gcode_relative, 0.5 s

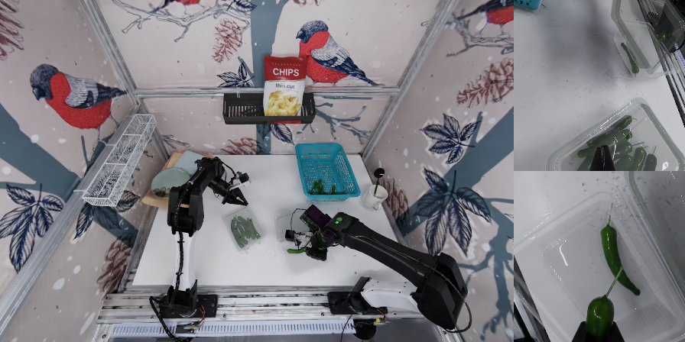R 160 -141 98, 4 18 -98, 96 -27 -1, 13. L 357 105 124, -33 -79 -52, -91 11 41, 0. Camera -107 60 898, 64 -1 -77, -2 -100 0

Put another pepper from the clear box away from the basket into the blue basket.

T1 G91 G1 X2.9 Y-0.2 Z3.5 A0.0 B-0.1 C-0.2 S10.5
